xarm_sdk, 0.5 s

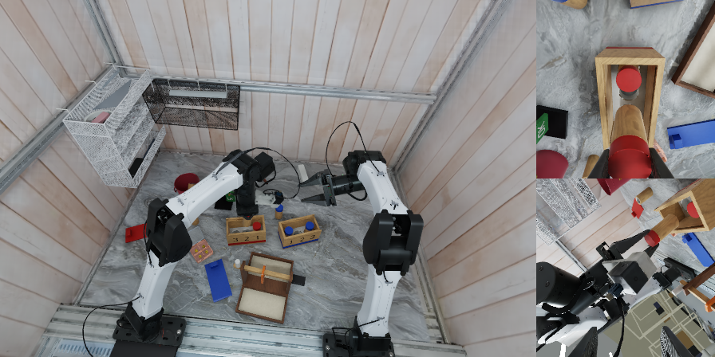R 365 -118 260, -13 95 -30, -53 -32 -78, 47. L 337 55 159, 1 1 -100, -97 -22 -1, 29. Camera -106 -41 880, 64 4 -77, 9 -100 2
right.set_servo_cartesian([364.9, -118.3, 259.8, -110.7, 33.2, -3.9])
right.set_gripper_position(435)
left.set_servo_cartesian([337.0, 54.6, 158.6, -179.2, 0.3, -77.2])
left.set_gripper_position(268)

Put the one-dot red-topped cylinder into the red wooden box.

right.set_servo_cartesian([362.1, -118.2, 262.6, -110.7, 34.4, -3.9])
right.set_gripper_position(443)
left.set_servo_cartesian([341.4, 54.4, 136.4, -179.0, -0.2, -82.3])
left.set_gripper_position(167)
